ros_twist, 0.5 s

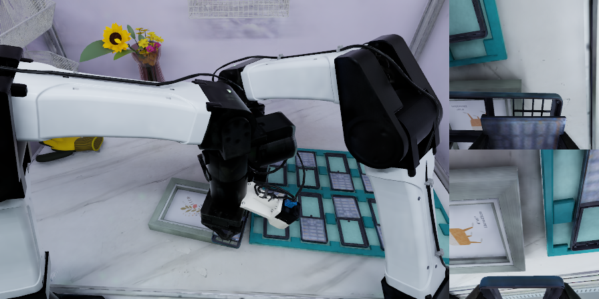R 223 -37 81, -34 7 -94, -25 -97 2, 54. L 144 -18 103, 0 -1 -100, -97 24 -1, 51. Camera -148 -32 558, 73 5 -68, 5 -100 -2

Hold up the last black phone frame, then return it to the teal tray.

right_twist: {linear: {x: 0.000, y: 0.000, z: 0.000}, angular: {x: 0.00, y: 0.00, z: 0.00}}
right_gripper: {position: 0.040}
left_twist: {linear: {x: 0.002, y: -0.001, z: -0.002}, angular: {x: 0.00, y: 0.00, z: 0.00}}
left_gripper: {position: 0.048}
